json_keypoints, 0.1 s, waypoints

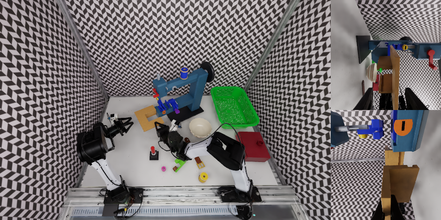R 347 133 172, 82 57 -3, -3 0 -100, 8. L 383 296 153, 59 -80 0, 0 0 100, 44. Camera -120 72 884, 63 1 -78, -1 -100 -2
{"right": {"points": [248.1, 64.6, 175.2, 347.2, 132.9, 185.7, 346.3, 132.7, 157.9]}, "left": {"points": [312.0, 392.7, 153.6, 383.3, 296.2, 185.6, 383.1, 296.1, 121.3]}}

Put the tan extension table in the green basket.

{"right": {"points": [232.2, 51.0, 212.9, 331.4, 118.5, 223.6, 331.4, 118.7, 203.6]}, "left": {"points": [313.9, 393.8, 153.6, 384.8, 297.1, 186.3, 385.2, 297.2, 121.5]}}
